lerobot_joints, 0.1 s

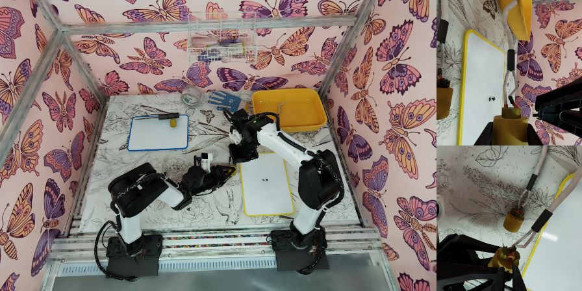R joints 31 100 80 -62 -15 19, 278 -85 127, -3 29 -96, 22 -93 -29, 7. L joints -53 109 31 64 11 -83, 251 -67 93, 44 -87 -23, 4 -23 97, 31. Camera -150 -9 974, 51 -1 -86, -4 -100 -1
{"right_j1.pos": 30.8, "right_j2.pos": 99.8, "right_j3.pos": 80.5, "right_j4.pos": -62.3, "right_j5.pos": -14.5, "right_j6.pos": 19.0, "right_grip.pos": 8, "left_j1.pos": -52.6, "left_j2.pos": 108.7, "left_j3.pos": 30.8, "left_j4.pos": 64.5, "left_j5.pos": 10.8, "left_j6.pos": -82.8, "left_grip.pos": 33}

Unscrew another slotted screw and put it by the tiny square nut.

{"right_j1.pos": 29.6, "right_j2.pos": 98.3, "right_j3.pos": 78.4, "right_j4.pos": -61.4, "right_j5.pos": -14.3, "right_j6.pos": 19.1, "right_grip.pos": 0, "left_j1.pos": -52.6, "left_j2.pos": 108.7, "left_j3.pos": 30.8, "left_j4.pos": 64.5, "left_j5.pos": 10.8, "left_j6.pos": -82.8, "left_grip.pos": 0}
